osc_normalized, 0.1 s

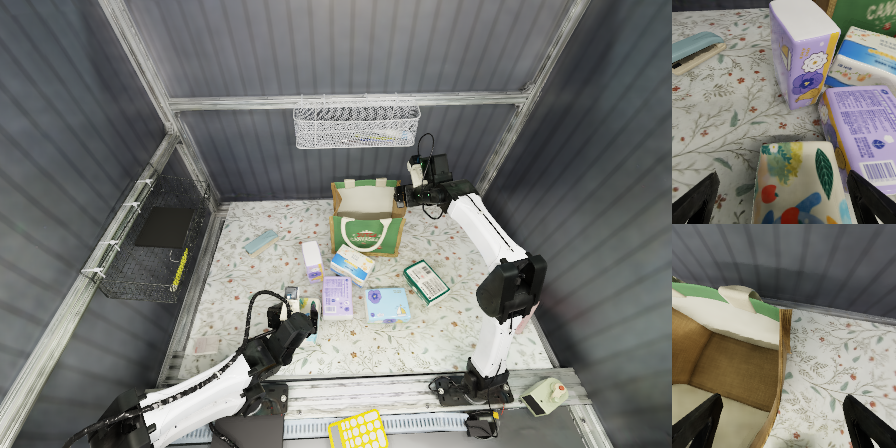R 526 -192 258, 69 14 -71, 18 -98 -2, 90. L 222 181 106, 84 -9 -54, -11 -99 -1, 90. Camera -101 66 903, 62 -1 -78, -4 -100 -1

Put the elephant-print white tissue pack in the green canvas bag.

[0.001, -0.001, 0.005, 0.000, 0.000, 0.000, -1.00, -0.013, -0.008, -0.004, 0.000, 0.000, 0.000, -1.00]
